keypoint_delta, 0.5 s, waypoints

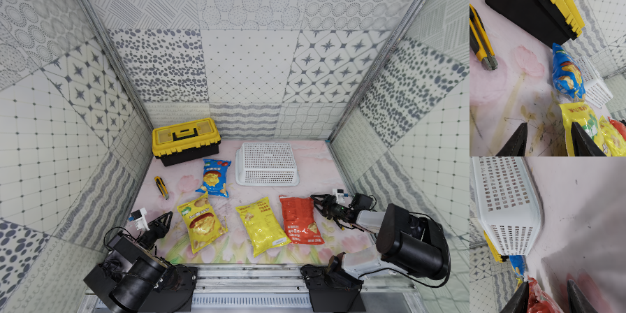R 379 751 340, -59 45 67, 31 89 -33, 39. L -292 726 256, 37 22 90, 68 -73 -10, 48. Camera 799, 0 78 63, 100 0 0

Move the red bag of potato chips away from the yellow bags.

R498501500500509493492489500 L500500500503496499497503500
